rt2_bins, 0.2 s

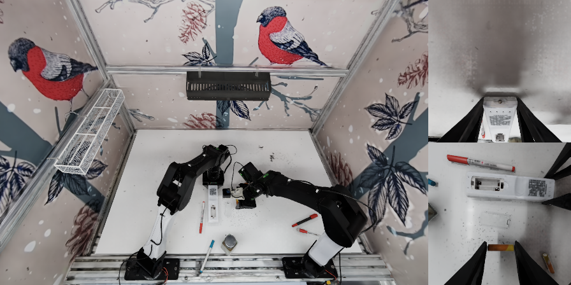R 246 -39 53, 0 41 -91, 100 5 3, 42. L 344 72 15, -11 1 -99, 1 -100 -1, 49. Camera -99 85 884, 64 -2 -76, -1 -100 2

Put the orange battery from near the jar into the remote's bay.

0 126 142 129 136 124 127 157 128 128 128 128 128 128 239
